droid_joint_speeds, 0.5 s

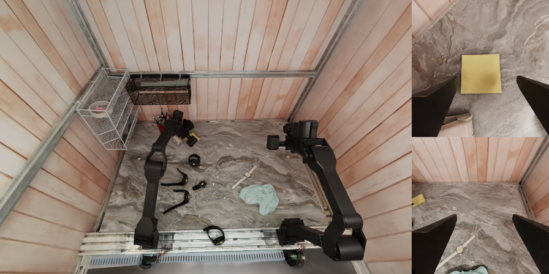R joints 0 69 75 -44 -1 1, 352 -299 292, 78 3 -63, 1 -100 -3, 86. L joints -10 146 130 -49 19 37, 568 145 47, 34 -40 -85, -78 -63 -1, 85. Camera -112 57 892, 63 -1 -78, -2 -100 0

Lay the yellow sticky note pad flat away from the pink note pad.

[0.00, 0.00, 0.00, 0.00, 0.00, 0.00, 0.01, 0.00, 0.00, 0.00, -0.01, 0.01, 0.00, 0.00]
